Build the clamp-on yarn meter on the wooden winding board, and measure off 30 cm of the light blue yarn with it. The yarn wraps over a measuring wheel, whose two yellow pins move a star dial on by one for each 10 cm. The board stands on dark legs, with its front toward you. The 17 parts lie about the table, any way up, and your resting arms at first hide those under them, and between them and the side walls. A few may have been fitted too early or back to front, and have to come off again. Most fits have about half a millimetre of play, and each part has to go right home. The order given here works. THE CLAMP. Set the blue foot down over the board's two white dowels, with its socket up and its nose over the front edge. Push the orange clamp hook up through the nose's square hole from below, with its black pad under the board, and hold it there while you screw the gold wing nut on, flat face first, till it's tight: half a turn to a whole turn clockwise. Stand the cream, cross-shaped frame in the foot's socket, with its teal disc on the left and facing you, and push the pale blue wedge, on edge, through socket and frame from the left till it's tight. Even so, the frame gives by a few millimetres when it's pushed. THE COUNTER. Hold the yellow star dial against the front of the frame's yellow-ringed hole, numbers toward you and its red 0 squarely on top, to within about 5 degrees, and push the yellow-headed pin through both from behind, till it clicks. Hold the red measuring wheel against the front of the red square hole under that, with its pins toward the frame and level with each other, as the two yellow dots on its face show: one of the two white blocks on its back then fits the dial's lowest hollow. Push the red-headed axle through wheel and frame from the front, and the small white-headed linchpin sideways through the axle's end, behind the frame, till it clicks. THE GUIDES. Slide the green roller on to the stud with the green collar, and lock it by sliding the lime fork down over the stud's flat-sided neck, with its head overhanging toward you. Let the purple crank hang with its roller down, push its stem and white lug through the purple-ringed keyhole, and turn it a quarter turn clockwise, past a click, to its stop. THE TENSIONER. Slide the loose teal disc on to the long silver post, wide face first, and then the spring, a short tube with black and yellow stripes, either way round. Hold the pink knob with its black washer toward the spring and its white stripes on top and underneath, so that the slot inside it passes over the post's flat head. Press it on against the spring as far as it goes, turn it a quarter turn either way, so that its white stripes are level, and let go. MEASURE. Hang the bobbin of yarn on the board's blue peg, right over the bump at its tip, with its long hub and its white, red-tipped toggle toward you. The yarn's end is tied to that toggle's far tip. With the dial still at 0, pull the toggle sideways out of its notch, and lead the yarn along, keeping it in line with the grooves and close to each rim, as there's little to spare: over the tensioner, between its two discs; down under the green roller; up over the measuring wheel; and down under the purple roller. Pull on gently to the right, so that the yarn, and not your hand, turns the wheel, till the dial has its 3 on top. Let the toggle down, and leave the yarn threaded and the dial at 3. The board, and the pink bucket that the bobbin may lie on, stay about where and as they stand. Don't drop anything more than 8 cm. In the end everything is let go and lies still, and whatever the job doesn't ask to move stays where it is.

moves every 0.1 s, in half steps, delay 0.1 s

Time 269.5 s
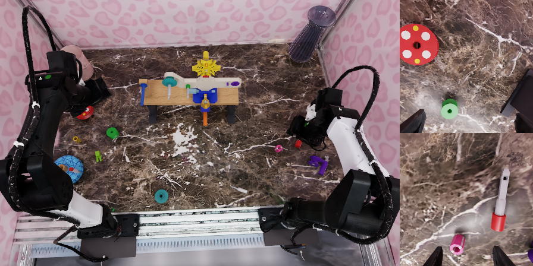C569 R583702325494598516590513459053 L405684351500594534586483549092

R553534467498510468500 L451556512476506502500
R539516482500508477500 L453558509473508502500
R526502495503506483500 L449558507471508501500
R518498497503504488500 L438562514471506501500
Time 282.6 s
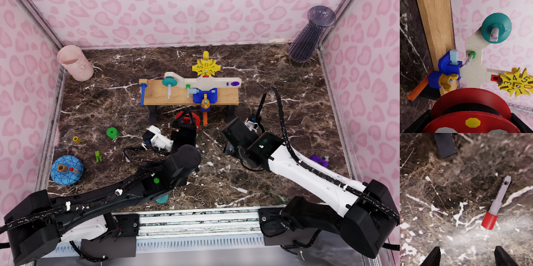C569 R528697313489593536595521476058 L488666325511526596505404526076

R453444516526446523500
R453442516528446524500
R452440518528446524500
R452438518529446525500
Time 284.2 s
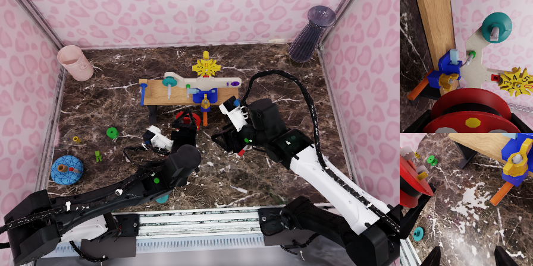C569 R510674317427563525559540570058 L489666325511526596505404526076

R450428509539440533500
R452430510540442534500
R453430509540442534500
R456432506540440534500
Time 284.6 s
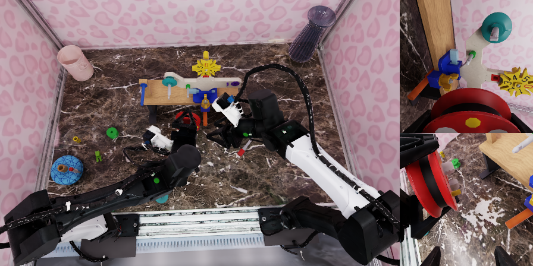C569 R505671318416553512536537586058 L489666325511526596505404526076

R466438505533454530500
R478446501526470523500
R488456497519480519500
R490458501516486517500
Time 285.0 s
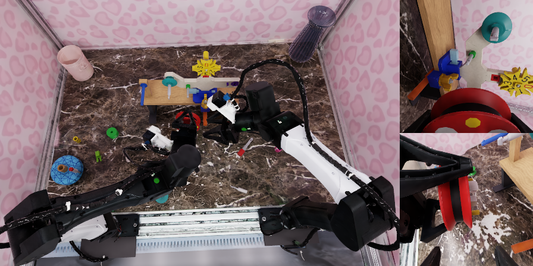C569 R502668319412547503520531593058 L489666325511526596505404526076

R491460504514490516500
R492462505512492514500
R494466506510494511500
R497474505507496507500
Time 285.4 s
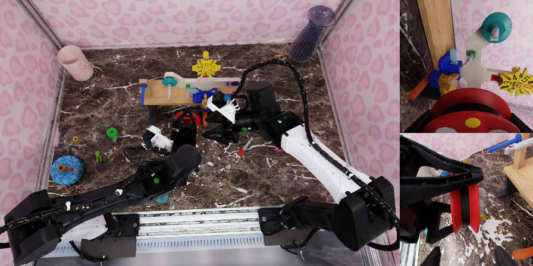C569 R501665319410543502515528595058 L489666325511526596505404526076

R496486502504498505500
hold
R501504498
R503506499
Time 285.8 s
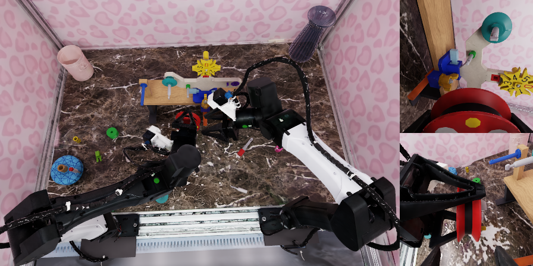C569 R501662319408540502513526596058 L489666325511526596505404526076

R504508498
R504508498
R502508497
R502508497
R502506497
R501504498
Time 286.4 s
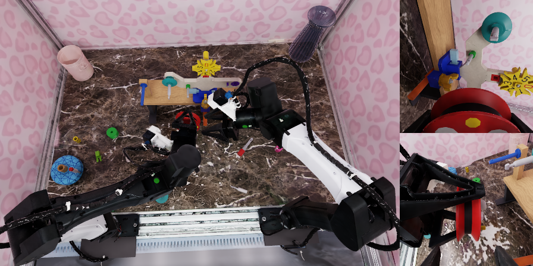C569 R501663319408540502513526596058 L489666325511526596505404526076

hold
hold
R491506499
R484510500
R479512504
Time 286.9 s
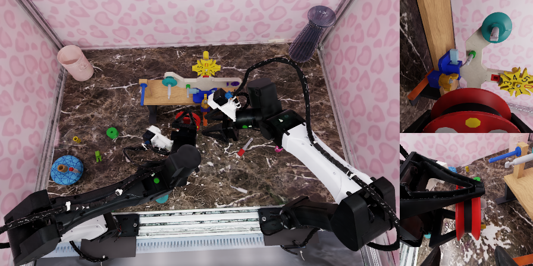C569 R501664319409540502514528595058 L489666325511526596505404526076

R481508505
R480508506
R480514509
R476516509
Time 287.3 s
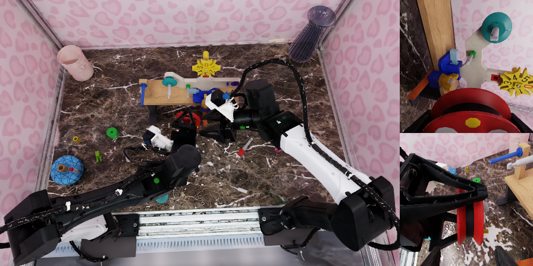C569 R499663319408540502514527595058 L489666325511526596505404526076

R476518509
R479516508
R484512507
R489510507
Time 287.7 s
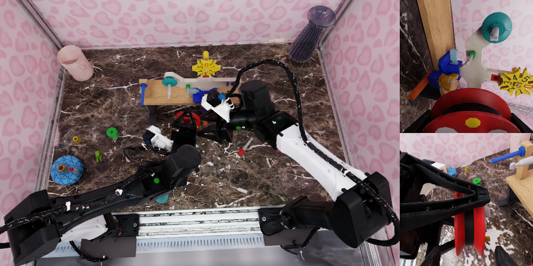C569 R496665319408540502514527595058 L489666325511526596505404526076

R491508506
R491508506
R492510505
R492510505
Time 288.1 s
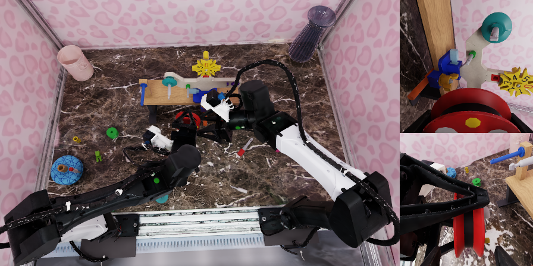C569 R496665319409540502514527595058 L489666325511526596505404526076

R492508505
R496504502
hold
hold
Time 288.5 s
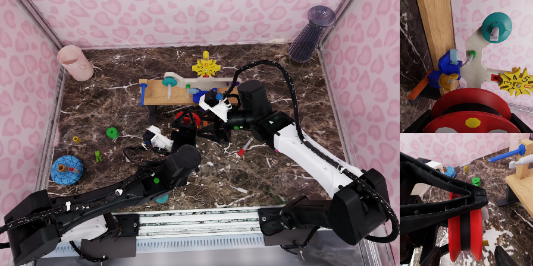C569 R495666320409541502515527595058 L489666325511526596505404526076

hold
hold
R500498500500500500460
R500498500500500500460
R500498500500500500472
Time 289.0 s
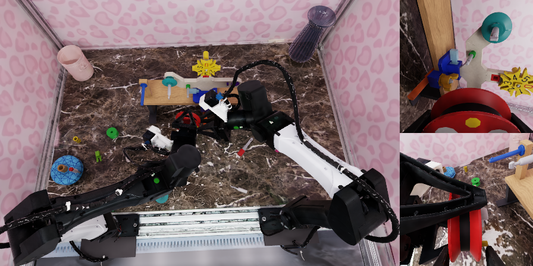C569 R495666319408540501514528595024 L488666325511526596505404526076

R501500505501502498487
R500500504501502498488
R500500504501502498488
R500500504
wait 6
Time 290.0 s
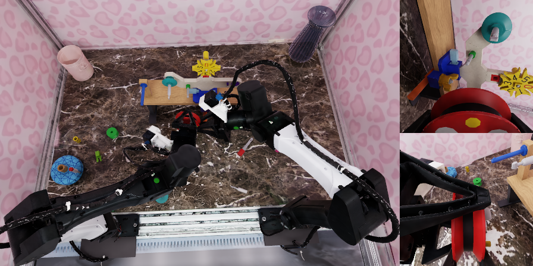C569 R495666319409541501514527595024 L488666325511526596505404526076

hold
hold
L500500500500500500518
L500500500500500500518
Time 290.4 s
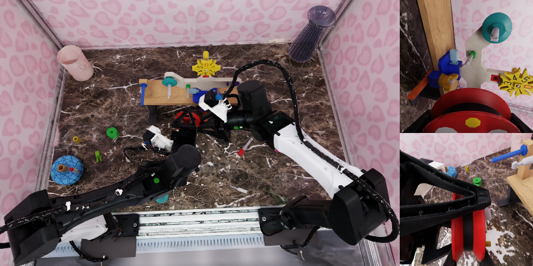C569 R495667320409542503516527595024 L488666325511526596505404526085

L497494477500500500514
R500492493500496504490 L497488456
R499488490499494506490 L494492440500504507500
R499488490499494506490 L488496439502504513500
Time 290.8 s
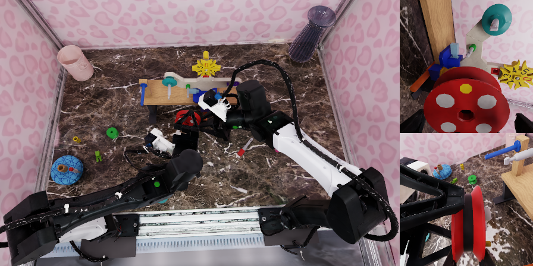C569 R495667321410543505518527595024 L491664320516526595505403525092

R526484492513488506490 L493522461505508526500
R553482497527480502490 L502550478506514541500
R564480522531480500490 L512564491508520549500
R557476544532480501490 L525564494511524551500
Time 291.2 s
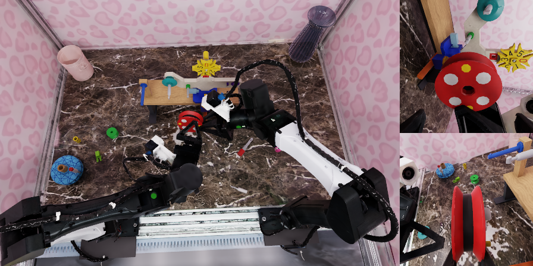C569 R501666323410543503513521597024 L493666315519525595518404521092

R538480553528478501490 L535560493511530551500
R526500558518480497490 L538558491510532548500
R524512557511482497490 L540554492510534548460
R524510557511484497490 L541554490510534548460
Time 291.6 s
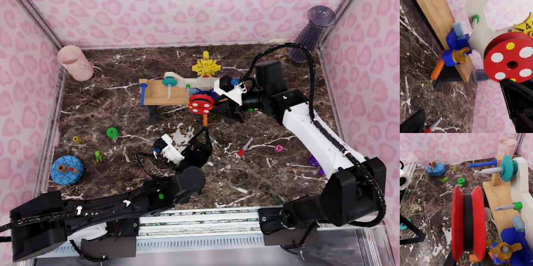C569 R506662336409542504508506600024 L498673314527526593542410513074

R523504554510484499490 L540558489510536548477
R523504554507486500490 L538560488510536548500
R516506540503488499490 L538562488512536549500
R508510526497490501490 L538560488512536549500
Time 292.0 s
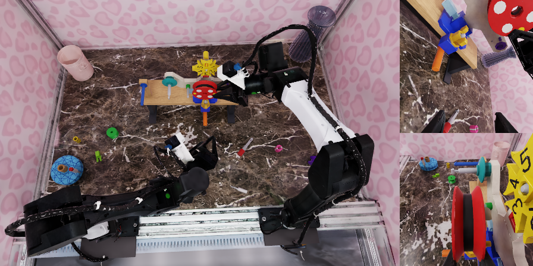C569 R509661349410543504503498600024 L505680313536528589561421500051

R504512505493492500490 L538560488512536549500
R502510492492494502490 L536560487510536548500
R503508488492494502490 L538558488510536548500
R503506488493496503490 L540554489511536547500
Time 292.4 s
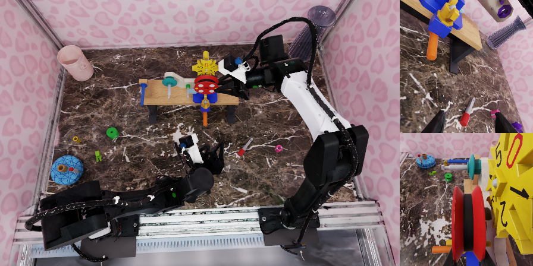C569 R510662351410544503502498600024 L510689312544534583577438485051

R502506489493496503490 L543548491512536545500
R502506489493496503490 L545546492512536545500
R502508492493498503490 L542548493512534545500
R501508494495498501490 L540550492511534547500
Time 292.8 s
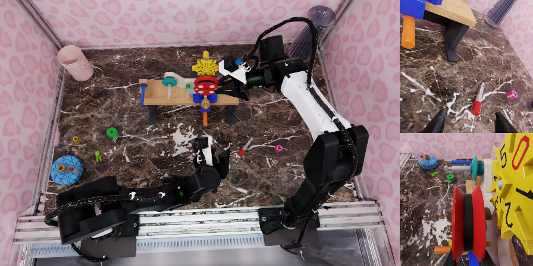C569 R509662350410543501500499600024 L517695311550539577584456468051

R500508496 L537556490510534548500
R500508496 L535562489509536550500
R501506498 L531562488508534549500
R501504498 L526558488508530545500
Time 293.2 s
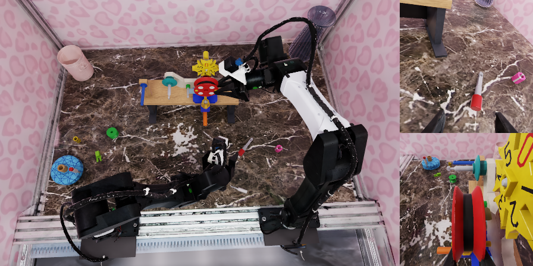C569 R509662349409542499500500600024 L524701310553546571585475453051

R501504498 L519552488507526539500
R501504498 L509540489503518530500
L505538491503516525500
L504534493503514523500
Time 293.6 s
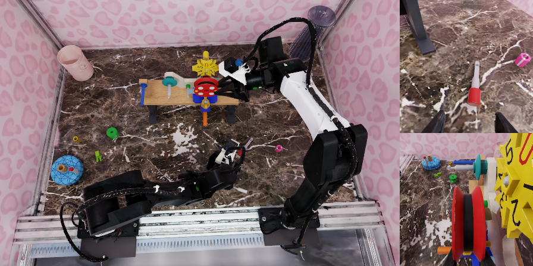C569 R509663349409542499500501600024 L528705310554551567582489443051

L506536494501514522500
L504536493501512522500
L504534493501512522500
L504534493501512522500
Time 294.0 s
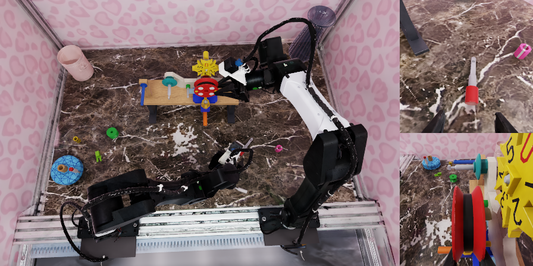C569 R509663349409542499500501600024 L530707309554553565579495439051

L501532494500510519500
L497528493499506513500
L494524494498504511500
L493522496498502508500
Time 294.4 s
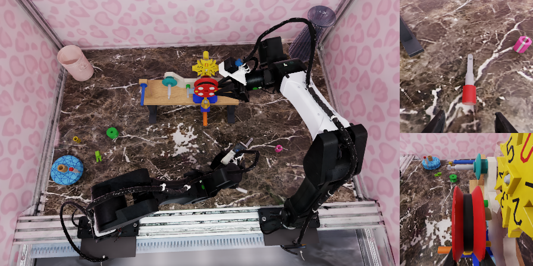C569 R509663349409542499500501600024 L531708309553555564577499437051

L493520496498502508500
L495520497499502506500
L494518499
L496512500
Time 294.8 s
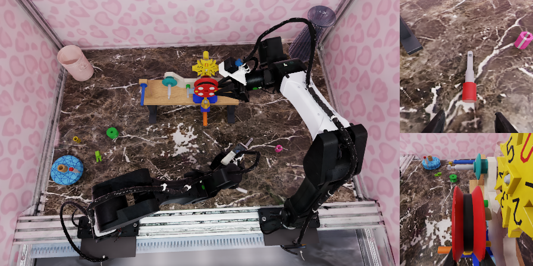C569 R509663349409542499500501600024 L530710309553557563577501436051

L496506500
L496504500
L496502500
L497502501
L497502501
L497502501
L497502501
L497502501
hold
L497502501
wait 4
R499498506 L508508510
R498498511 L516516519503498499500
R499496513 L523518523
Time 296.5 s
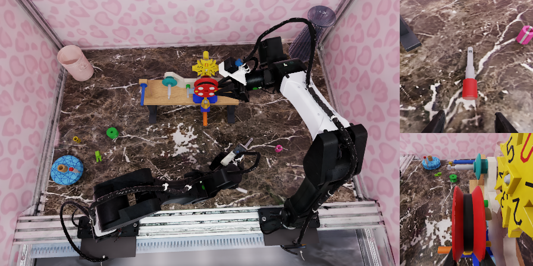C569 R509663349409542499500501600024 L530713308552558563576502435051

R499496513 L526504523505500496500
R499494518 L527486526505498491500
R500492519 L526486527505498491500
R499490521 L526490527504498493500
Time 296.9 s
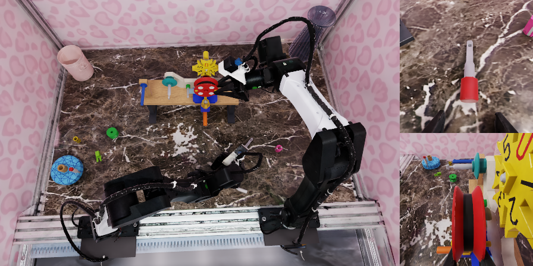C569 R509663350409542499499501600024 L532716310551559563576503435051

R501492517 L521490522504500493500
R500494512 L520492521503500495500
R499494509 L520496521501500494500
R500494507 L520498524
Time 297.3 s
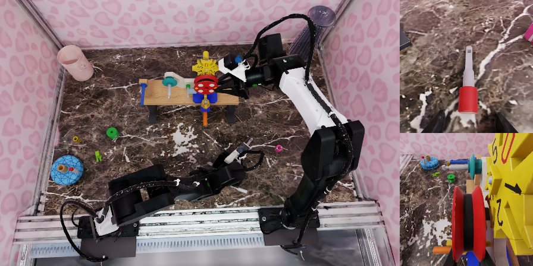C569 R509663351410543499500501600024 L534717312552557563576503435051

R499494509 L516498519
R499494509 L511498513
R499496506 L508498510
L506498509
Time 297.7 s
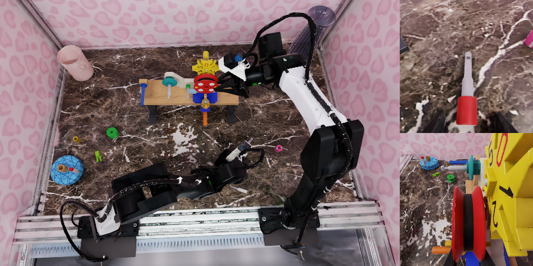C569 R509662352409542499500501600024 L535717313552557564576502435051

L506498509
L506498509
L505498508
L503498507
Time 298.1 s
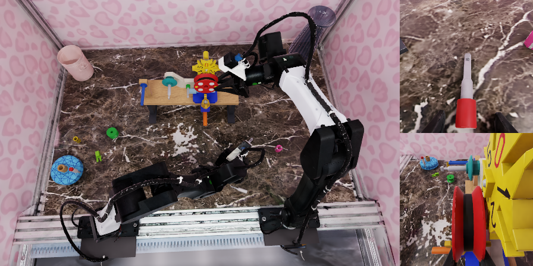C569 R509662352409542499500501600024 L536717314553556564576501435051

hold
hold
hold
L500498500500500500460
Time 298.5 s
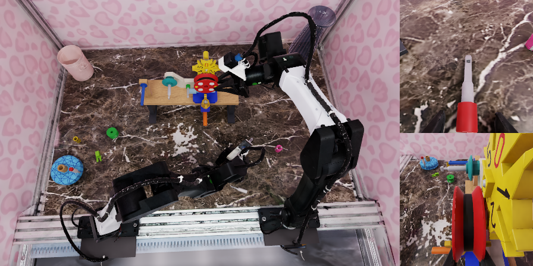C569 R509662352409542499500501600024 L536717314553556564576501435051

L500498500500500500460
L500500500500500500476
L500498500500500500490
L500498500500500500491
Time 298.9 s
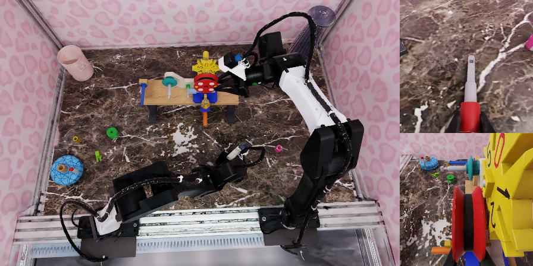C569 R509662352409542499500501600024 L536717314553556564576501435018

L500500500500500500491
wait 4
R500496500502502501490 L497470501
R500494500 L496442502500498500490
R500494500 L482418503500488500490
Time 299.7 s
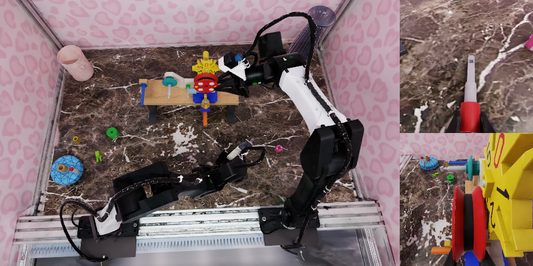C569 R509662353409542500500500600024 L535716314551558563576503435018

R499494497 L472394504502478497490
R499492497 L468386506504472493490
R501492498 L461388507504466493490
R501492498 L451396503503462495490
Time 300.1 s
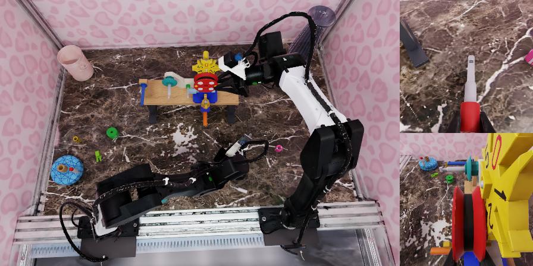C569 R509662353409542500500501600024 L532703316546557568582503443018

R501492498 L450404498502462497490
R501492498 L448402494502460497490
R501492498 L445398497503460495490
R501494498 L443402498505460496490
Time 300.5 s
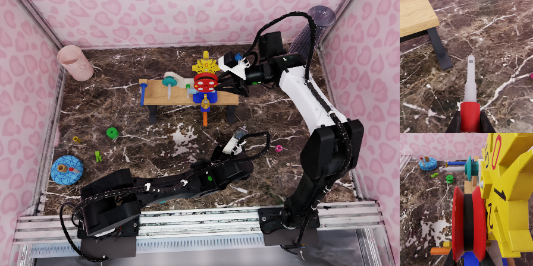C569 R509662353409542500500501600024 L525689316532557575591503459018

R501494498 L435402503505460496490
R501494498 L430404507507460497490
R501494498 L429406508507460497490
R501494498 L426408518509462496490
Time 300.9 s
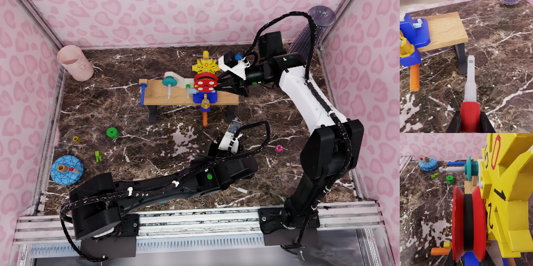C569 R509662353409542500500501600024 L519679317521556580596503472018

R501494498 L421410527511462497490
R501496498 L418416530511464497490
L433434525511472497490
L439438524511476497490
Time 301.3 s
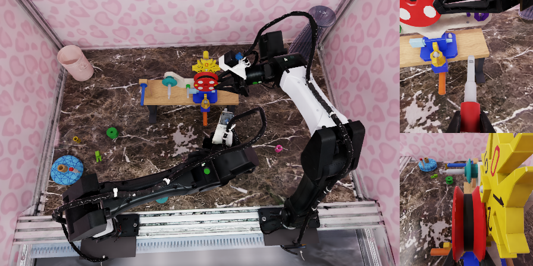C569 R509661353409542501501500600024 L512670321510554584599503486018

R501504498 L445442521509480496490
R501504498 L449438523510480495490
L453436523511480493490
L459440517511482493490
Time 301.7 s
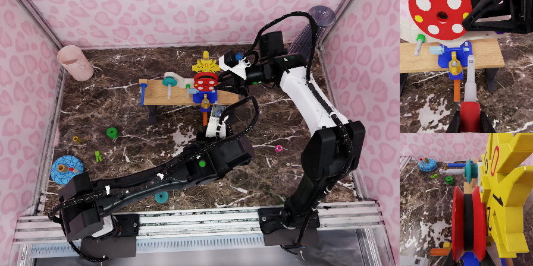C569 R509661353409542501501500600024 L506666325504553585600504493018

L464446513510484495490
L467454508510488495490
L473458509510490495490
L476462513509492494490
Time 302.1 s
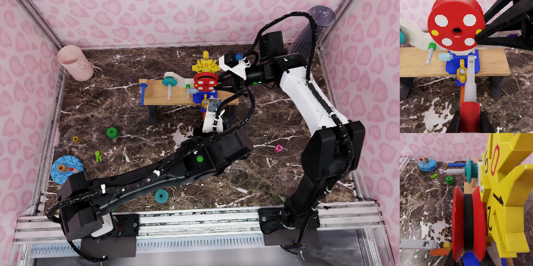C569 R509661353409542501501500600024 L504664327501552585600504497018

L478464517509492494490
L481464519509494494490
L488464516509496494490
L492464509509496494490
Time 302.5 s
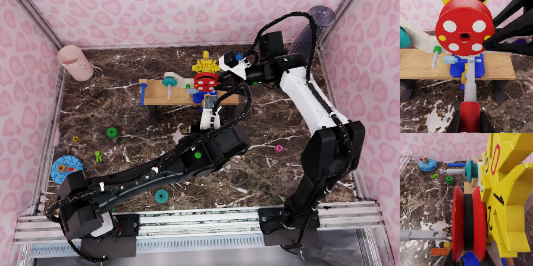C569 R509661353409542501501500600024 L502664329499552586600504499019

L495466504509498494490
L496468502509498494490
L495470501508498495490
L493470500508498495490
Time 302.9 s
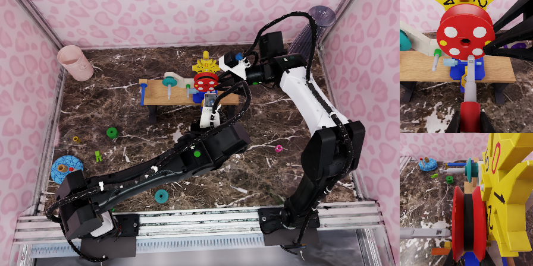C569 R509661353409542500501500600024 L503663330499551586600504499019

L493472500506496494490
L493474500505496496490
L495482501504498498490
L496492500
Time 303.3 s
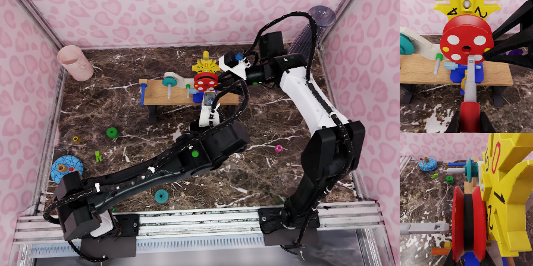C569 R509661353409542500501500600024 L502659330500549587600501500019

hold
L498504499
L498506499
L499506497
L499506497
L499506497
L498506499
L498506499
L499506497
L498506499
L500506500
L500506500
L501506498
L500504500
hold
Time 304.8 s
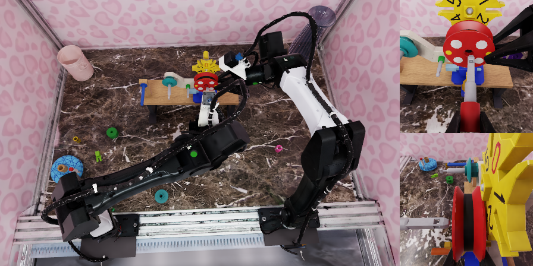C569 R509661353409542500501500600024 L502659330499549587600502500019

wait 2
R500498500 L500502504
L497500510
R500498500500498500490 L495500511
R500498500 L495500511
R500496500 L500500507
R499494502 L504498505
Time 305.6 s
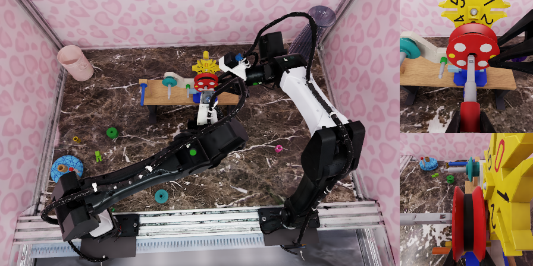C569 R509661352409542500500501600024 L500659331498549587600503501019

R498494503 L505498503
R498496503 L505498503
L505498503
L503498502
